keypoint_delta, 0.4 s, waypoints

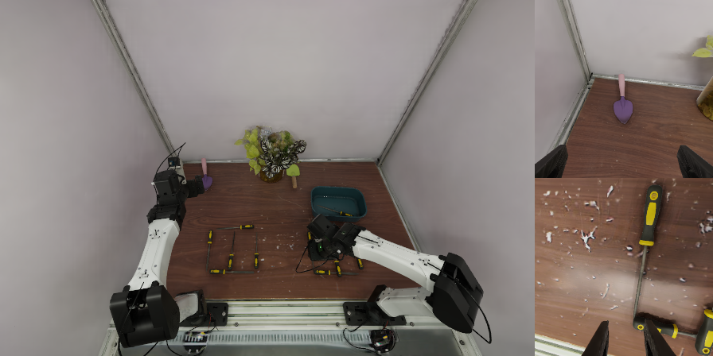R 164 816 310, -21 96 17, 98 19 11, 32. L -318 622 525, -13 44 89, 99 -1 15, 93. Camera 897, -1 76 65, 100 2 0

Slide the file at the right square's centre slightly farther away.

R579510484508501525518497517 L500500500500500500500500500
